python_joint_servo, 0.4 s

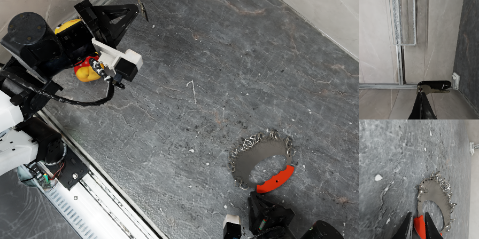R joints 13 89 24 13 -41 -104, 267 -132 33, 31 74 -59, 60 33 73, 17. L joints 10 45 23 22 20 90, 323 305 269, 99 -17 -2, -2 0 -100, 2. Camera 145 -2 750, 19 18 -97, 70 -71 0
right.servo_j([0.226, 1.546, 0.418, 0.223, -0.715, -1.817])
right.gripper.move(0.017)
left.servo_j([0.182, 0.787, 0.396, 0.386, 0.348, 1.576])
left.gripper.move(0.002)

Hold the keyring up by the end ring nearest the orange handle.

right.servo_j([0.281, 1.612, 0.405, 0.346, -0.688, -1.772])
left.gripper.move(0.000)
